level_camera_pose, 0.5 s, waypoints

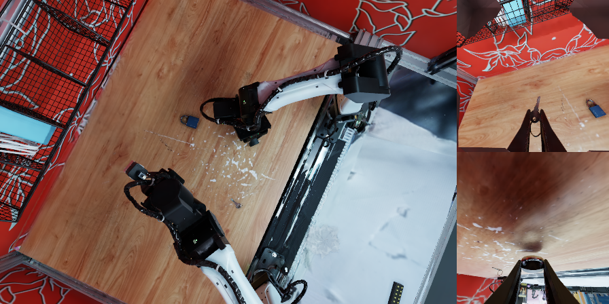R 81 841 113, 11 93 -34, 91 4 40, 32. L -209 649 -12, -75 52 41, 57 19 80, 15. Camera 872, 0 100 8, 100 0 0
R520710278511593466591504540032 L448662247425552541557519580015

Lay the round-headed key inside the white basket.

R525715277517592466591498541000 L437651241423550539552515584000
